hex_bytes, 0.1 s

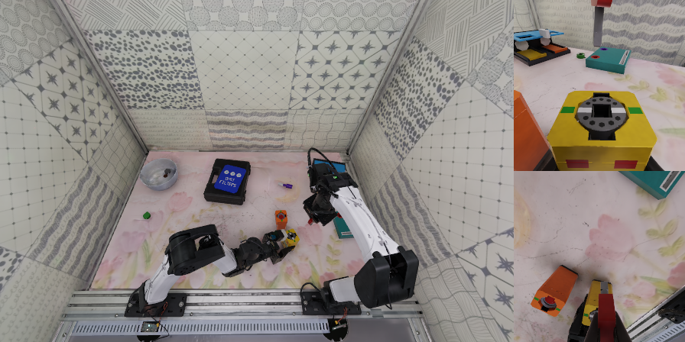R 213 709 351, -1 100 7, 57 6 -82, 11. L 128 828 309, 89 19 41, 42 -2 -91, 52. Camera 878, 0 78 63, 100 -1 0

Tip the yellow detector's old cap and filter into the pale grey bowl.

7898067F77ED7EF862FFF7DD80380D801812804914
